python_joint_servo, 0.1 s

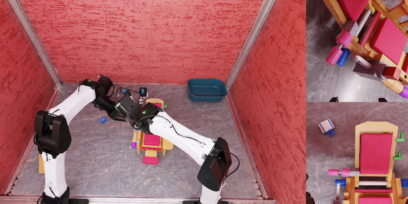R joints 52 103 100 -58 36 46, 339 -27 230, 70 -6 -71, -6 -100 3, 87. L joints -17 120 106 -71 43 34, 368 71 146, -13 -67 -73, -77 -40 50, 37. Camera -117 -55 872, 63 -1 -78, 1 -100 2
right.servo_j([0.915, 1.803, 1.742, -1.017, 0.625, 0.797])
right.gripper.move(0.087)
left.servo_j([-0.293, 2.093, 1.854, -1.237, 0.744, 0.596])
left.gripper.move(0.037)

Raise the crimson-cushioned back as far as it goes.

right.servo_j([0.834, 1.823, 1.745, -0.988, 0.528, 0.717])
right.gripper.move(0.089)
left.servo_j([-0.267, 2.105, 1.831, -1.201, 0.830, 0.737])
left.gripper.move(0.038)
